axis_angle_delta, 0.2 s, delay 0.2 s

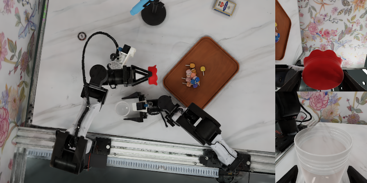R 172 158 41, -21 98 -7, 98 21 0, 84. L 293 86 258, 16 -99 0, 0 0 100, 70. Camera 131 116 1333, 9 0 -100, 11 -99 1

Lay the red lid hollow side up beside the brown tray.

right position: 1.1 -4.8 2.8; rotation: -0.92 -0.07 -0.39 3.5; gripper: 9.3
left position: 0.0 0.0 0.0; rotation: 0.19 0.97 -0.18 0.1; gripper: 2.9
